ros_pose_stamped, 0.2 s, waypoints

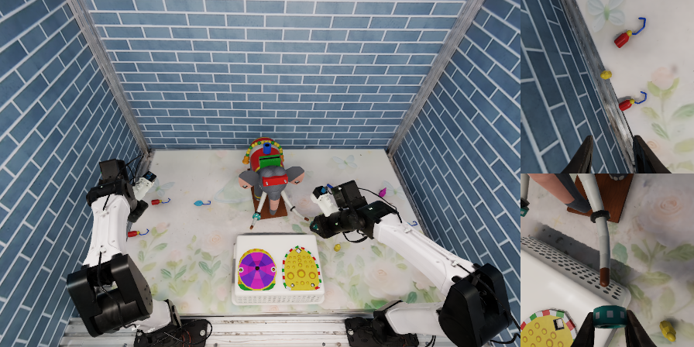R 278 -134 134, 31 41 -85, 46 -85 -24, 26. L 320 464 176, 38 31 -87, -37 -81 -45, 38. Camera -123 63 882, 64 -2 -77, -1 -100 1
right_pose: {position: {x: 0.2784, y: -0.1340, z: 0.1335}, orientation: {x: -0.940, y: -0.209, z: -0.206, w: 0.174}}
right_gripper: {position: 0.0265}
left_pose: {position: {x: 0.3196, y: 0.4641, z: 0.1763}, orientation: {x: -0.940, y: 0.230, z: -0.152, w: 0.203}}
left_gripper: {position: 0.0379}

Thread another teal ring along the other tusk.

right_pose: {position: {x: 0.2873, y: -0.1278, z: 0.1406}, orientation: {x: -0.933, y: -0.217, z: -0.231, w: 0.174}}
right_gripper: {position: 0.0209}
left_pose: {position: {x: 0.3391, y: 0.5098, z: 0.1326}, orientation: {x: -0.940, y: 0.303, z: -0.063, w: 0.140}}
left_gripper: {position: 0.0369}
